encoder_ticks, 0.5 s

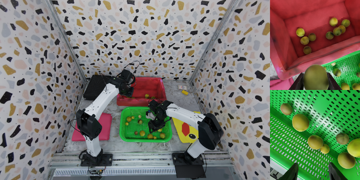R joints 41 93 65 -64 -22 14, 165 -80 102, -28 23 -93, 43 -84 -34, 51. L joints -29 106 109 -67 -1 -9, 388 97 244, 41 -21 -89, -34 -94 7, 39. Camera -121 69 891, 64 -2 -77, -1 -100 2
2516,3112,2792,1322,1798,2205,51,1723,3250,3290,1291,2040,1948,39

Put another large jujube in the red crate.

2606,3221,2820,1347,1890,2313,50,1745,3427,3478,1298,2035,2017,35
